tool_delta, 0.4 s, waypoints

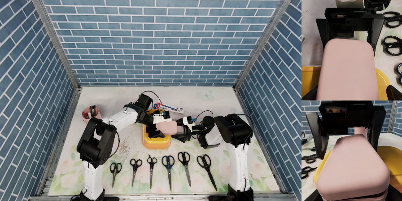R 140 817 471, -100 2 2, 2 1 100, 74. L 77 787 462, 74 68 -2, -2 -1 -100, 87. Camera 887, 1 77 64, 100 -2 0

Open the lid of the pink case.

R497500500499500502496 L519510481499500500501
